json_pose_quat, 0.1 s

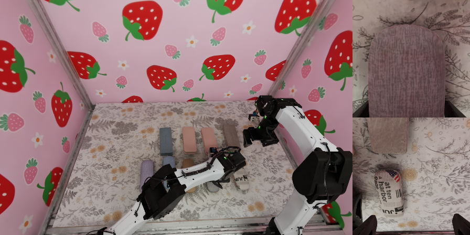R 346 -311 152, -1 0 -100, 0 -100 0, 85. L 264 -122 17, 31 -1 -95, -3 -100 0, 80. Camera -43 74 805, 65 -4 -76, -4 -100 2
{"right": {"position": [0.346, -0.311, 0.152], "rotation": [0.000, -1.000, -0.001, 0.007], "gripper": 0.085}, "left": {"position": [0.264, -0.122, 0.017], "rotation": [0.001, 0.988, -0.015, 0.156], "gripper": 0.080}}

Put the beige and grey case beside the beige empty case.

{"right": {"gripper": 0.086}, "left": {"position": [0.271, -0.117, 0.030], "rotation": [-0.007, 0.986, -0.012, 0.166], "gripper": 0.081}}
